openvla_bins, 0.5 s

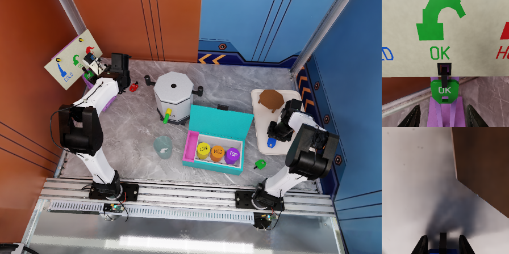R 400 46 990, 4 33 94, 93 35 -16, 32. L -418 -219 890, -84 -21 49, 45 -78 43, 52. Camera 913, 2 -46 -89

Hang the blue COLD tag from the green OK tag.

128 128 128 126 128 128 75 128 128 128 128 128 128 148
